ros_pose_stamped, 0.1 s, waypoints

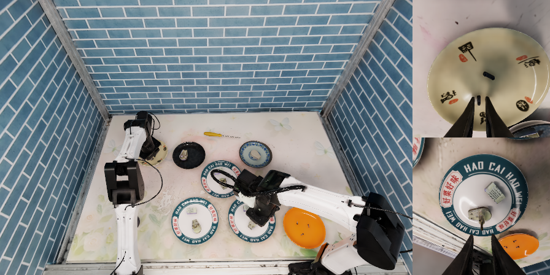R 179 -129 81, -2 -3 -100, 65 -76 1, 28. L 523 278 19, 11 0 -99, 71 -70 8, 18. Camera -78 74 899, 61 -5 -79, -10 -99 -1
right_pose: {position: {x: 0.1789, y: -0.1294, z: 0.0810}, orientation: {x: 0.937, y: 0.349, z: -0.017, w: 0.011}}
right_gripper: {position: 0.0279}
left_pose: {position: {x: 0.5234, y: 0.2779, z: 0.0188}, orientation: {x: 0.920, y: 0.387, z: 0.049, w: 0.021}}
left_gripper: {position: 0.0177}

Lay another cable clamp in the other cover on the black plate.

right_pose: {position: {x: 0.1813, y: -0.1261, z: 0.0916}, orientation: {x: 0.936, y: 0.352, z: 0.004, w: 0.001}}
right_gripper: {position: 0.0285}
left_pose: {position: {x: 0.5215, y: 0.2781, z: 0.0208}, orientation: {x: 0.921, y: 0.387, z: 0.048, w: 0.019}}
left_gripper: {position: 0.0169}
